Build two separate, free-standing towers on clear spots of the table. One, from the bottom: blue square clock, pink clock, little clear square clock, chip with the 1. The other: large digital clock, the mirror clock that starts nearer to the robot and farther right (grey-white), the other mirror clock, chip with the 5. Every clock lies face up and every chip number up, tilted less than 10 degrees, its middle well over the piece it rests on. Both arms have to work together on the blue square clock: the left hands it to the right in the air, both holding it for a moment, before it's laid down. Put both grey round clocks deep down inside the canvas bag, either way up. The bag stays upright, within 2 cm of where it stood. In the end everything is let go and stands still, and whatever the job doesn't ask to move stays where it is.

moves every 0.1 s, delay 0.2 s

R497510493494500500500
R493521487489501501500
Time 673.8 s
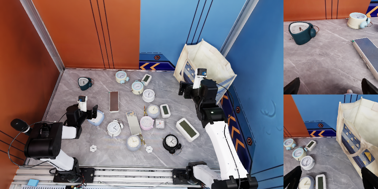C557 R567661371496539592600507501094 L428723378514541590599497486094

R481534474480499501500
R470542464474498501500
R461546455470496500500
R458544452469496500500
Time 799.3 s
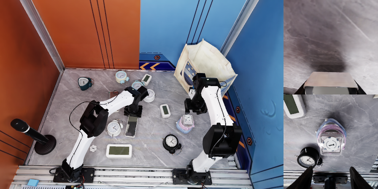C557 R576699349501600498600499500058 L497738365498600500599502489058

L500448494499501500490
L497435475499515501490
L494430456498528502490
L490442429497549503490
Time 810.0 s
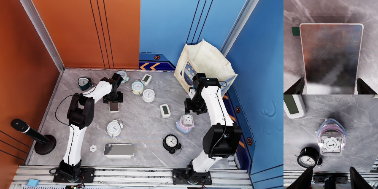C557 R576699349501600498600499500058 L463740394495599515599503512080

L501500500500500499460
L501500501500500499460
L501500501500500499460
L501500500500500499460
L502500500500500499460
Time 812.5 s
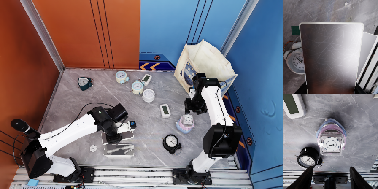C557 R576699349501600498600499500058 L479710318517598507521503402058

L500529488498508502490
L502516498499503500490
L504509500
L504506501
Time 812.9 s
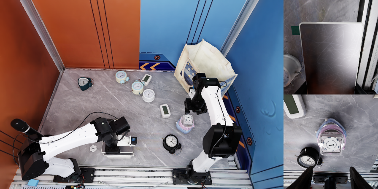C557 R576699349501600498600499500058 L479717308514599502504501400058

L503506500
L502507499
L501507499
L501506499
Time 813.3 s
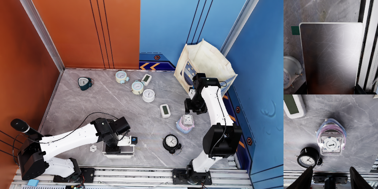C557 R576699349501600498600499500058 L480718309515599502504502400058

L501505499
L501504499
L500503499
L499502499
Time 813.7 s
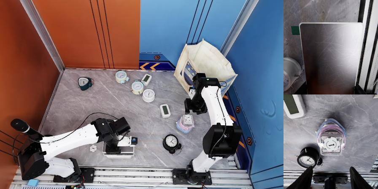C557 R576699349501600498600499500058 L480719309516599502503502400058

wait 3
L501503500501500500490
L503506501501500499490
L502510501
L502513501
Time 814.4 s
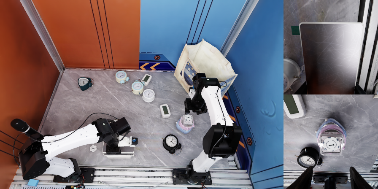C557 R576699349501600498600499500058 L480720308515599501503501400058

L501511500
L500509499500500500490
L501504500
L500503500
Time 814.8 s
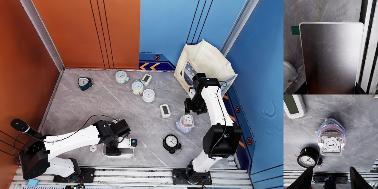C557 R576699349501600498600499500058 L480724308515599501502501400058

L500503499
L500503499
L500503499500500501528
L500503499500499501528
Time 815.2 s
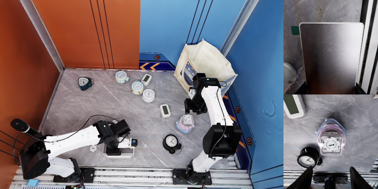C557 R576699349501600498600499500058 L480724308516599501502501400058

L499503499500499501524
L499500501
L500498502
L500498502
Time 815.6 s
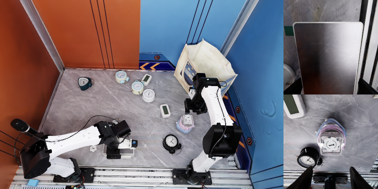C557 R576699349501600498600499500058 L480725308515599501502500400085

L501489503501499499500
L503479503502500498500
L497457503502495499500
L491438503501490500500
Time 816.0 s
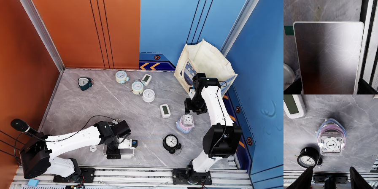C557 R576699349501600498600499500058 L480725308515599501502500400085

L463450504500466505500
L436473503498444510500
L419499501493429513500
L419510501491424513500
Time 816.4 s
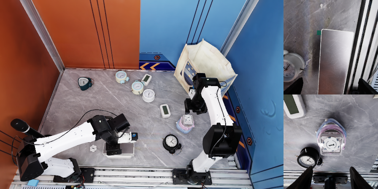C557 R576699349501600498600499500058 L479710310518598505519501402085

L429516505492428510490
L436519510495433506490
L451529510497450504487
L464537508499466502492
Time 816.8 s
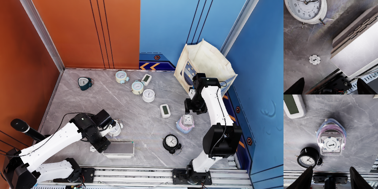C557 R576699349501600498600499500058 L455713314504600503581499441078

L480533502500483502485
L488524499500493502488
L495510502502497502494
L497503503502498501500
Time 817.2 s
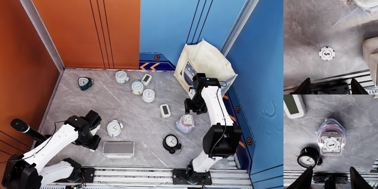C557 R576699349501600498600499500058 L442725314499600498596500474060

L497500503
L496500502
L495500501
L495500500
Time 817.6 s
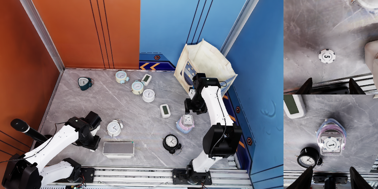C557 R576699349501600498600499500058 L443727314500600499597500475056

L496500500
L496500499
L497499499
L498499499
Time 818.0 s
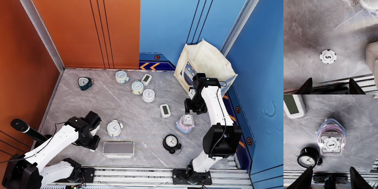C557 R576699349501600498600499500058 L442727315499600499597501476056

hold
hold
hold
hold
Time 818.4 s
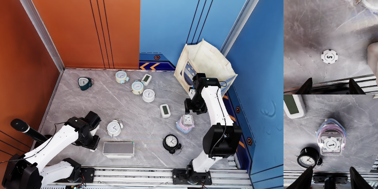C557 R576699349501600498600499500058 L441727315498600499597502476056

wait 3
L502505504502501499500
L504509508504501498500
L504521509505501498500
L503530510505501498500
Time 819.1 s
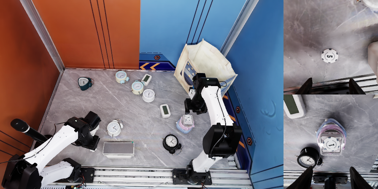C557 R576699349501600498600499500058 L441727314498600499597502476056

L501533507503501499500
L500532506
L501524506501501499500
L501518504501501500500
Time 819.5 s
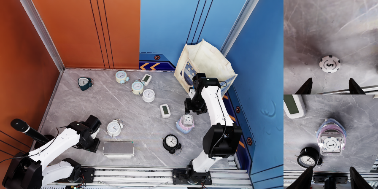C557 R576699349501600498600499500058 L441736314498600500597502476056

L502511505
L501508503
L501507502
L501507502
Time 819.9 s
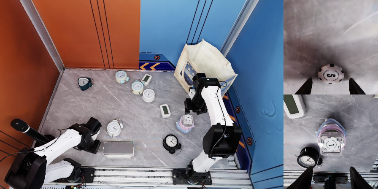C557 R576699349501600498600499500058 L440741314498600500597502477056

L501507501499501500500
L500507500
L500506500
L500504500
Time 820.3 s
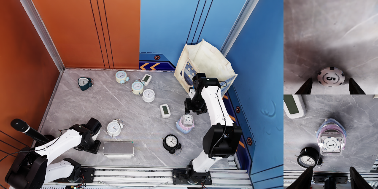C557 R576699349501600498600499500058 L440742314498600500597502476056

L501503501
L501503501
L501503500
L501503500
L500503500
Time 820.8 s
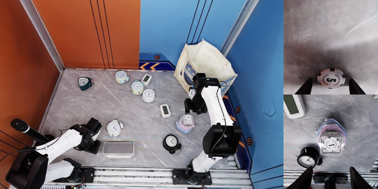C557 R576699349501600498600499500058 L440742314498600500597502476056

L500503499
L500503499
L500503499
L500503499
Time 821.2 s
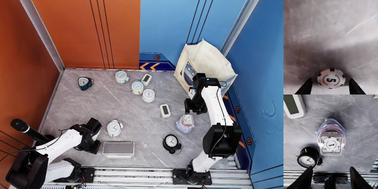C557 R576699349501600498600499500058 L440742314498600500597502476056

L500503498
L500503499
L500503498499500500473
L500503498499500500473
L499503499499500501486
L499503498499500501492
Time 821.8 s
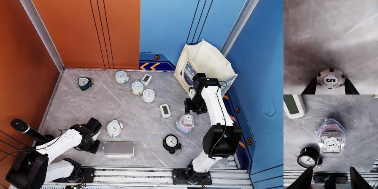C557 R576699349501600498600499500058 L440742314498600500597501476041

L499503498499500501492
L499503498499500501492
L500495499
L500488501501500500490
L501467503
L502447504
L503429505
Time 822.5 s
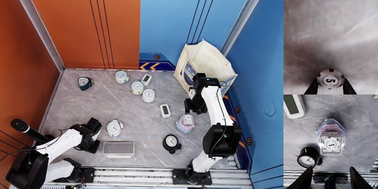C557 R576699349501600498600499500058 L440742314498600499597502476038

L500425498
L507430485495499503490
L516435477493498504490
L540457477494493502490
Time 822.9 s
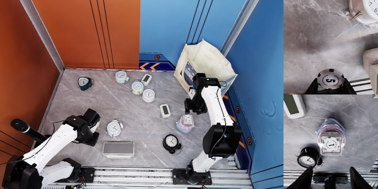C557 R576699349501600498600499500058 L443721319501600505597500476038

L556477482495486501490
L565497485496487501490
L570504489499489500490
L563506494501492498490
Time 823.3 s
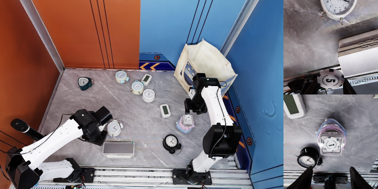C557 R576699349501600498600499500058 L458709314499600501596501473038

L556506497502495496490
L535505499502496497490
L519506499501497498490
L508501499501498498490
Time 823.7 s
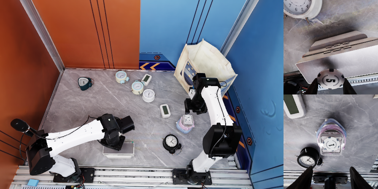C557 R576699349501600498600499500058 L476714310496600499596504474038

L505498499
L502498498
L501498497
L501498497
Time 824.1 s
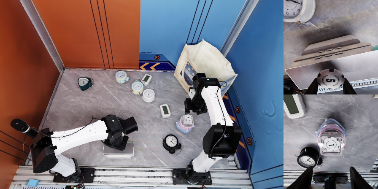C557 R576699349501600498600499500058 L479716310497600500597503475038

L500498497
L500498498
L500498499
L499498499
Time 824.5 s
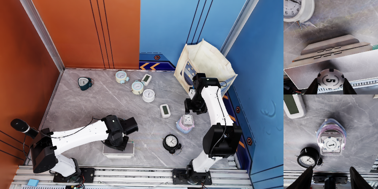C557 R576699349501600498600499500058 L479716310497600500597502475038

L500498499
L499498499
L500498499
hold
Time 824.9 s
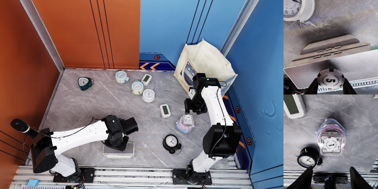C557 R576699349501600498600499500058 L479716310497600500597503476038

hold
L501498501
L501498501
L503501501501499498490
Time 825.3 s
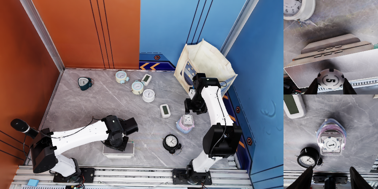C557 R576699349501600498600499500058 L479716309497600499597503476038

L505503502
L505507502
L505511501
L502513499
L499514498
L499511499
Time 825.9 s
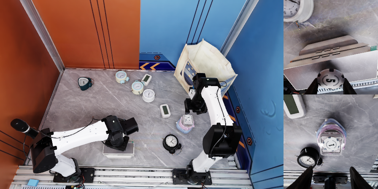C557 R576699349501600498600499500058 L480716310498600500597502477038

L500507500
L501505500
L500504500
L499504500500500500522
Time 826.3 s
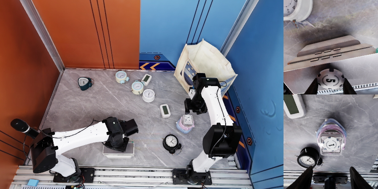C557 R576699349501600498600499500058 L480718309498600500597502477038

L499505499500500500522
L499504499500500500515
L500502500
hold
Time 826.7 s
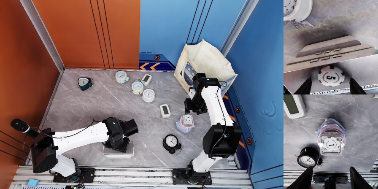C557 R576699349501600498600499500058 L480719309498600500597502477058

hold
L501491500
L502482501
L483471509501500500500
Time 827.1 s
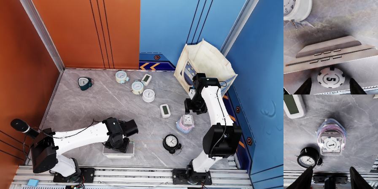C557 R576699349501600498600499500058 L480719309498600500597502477058

L465463517502500501500
L441470527504500501500
L429477534505501501500
L424487536506500502500
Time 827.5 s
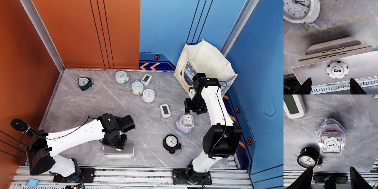C557 R576699349501600498600499500058 L475712313500600502598500479058

L423494535505500504500
L433496530504500504500
L443496527504501503500
L461497518502501502500
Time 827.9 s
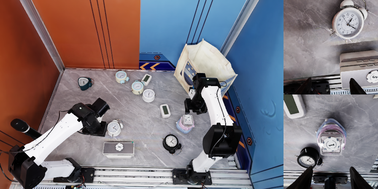C557 R576699349501600498600499500058 L451706326502600509600499492058

L473498512502501502500
L487499506
L494499504501503501500
L497499503
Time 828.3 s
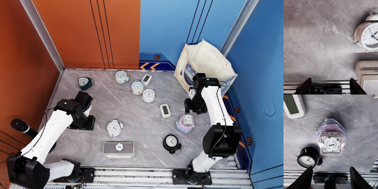C557 R576699349501600498600499500058 L438706332500599510600501497058

L497499502
L498499502
L498499502
L498499502
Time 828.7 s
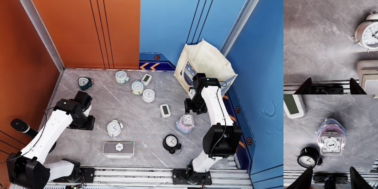C557 R576699349501600498600499500058 L437706332500599511600501495058

L498499502
L499499502
L500499502
L500499502
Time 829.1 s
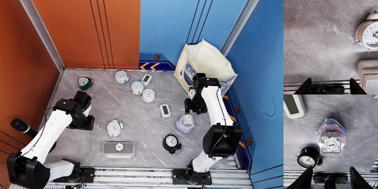C557 R576699349501600498600499500058 L437706332500599511600501494058

hold
hold
hold
hold
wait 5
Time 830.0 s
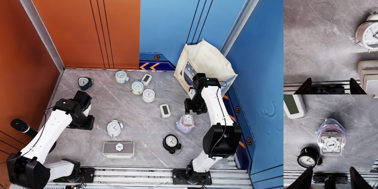C557 R576699349501600498600499500058 L437705333499599511600501494059

hold
hold
hold
hold
